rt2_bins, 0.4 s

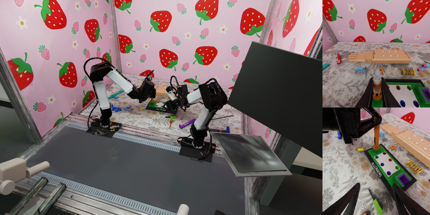R 223 -56 98, 41 71 -57, 87 -50 0, 71. L 301 91 147, 96 5 -27, 5 -100 0, 17. Camera -871 -350 872, 78 25 -58, 30 -95 0

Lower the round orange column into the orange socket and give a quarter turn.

0 128 128 128 128 128 128 67 127 128 124 130 131 127 255
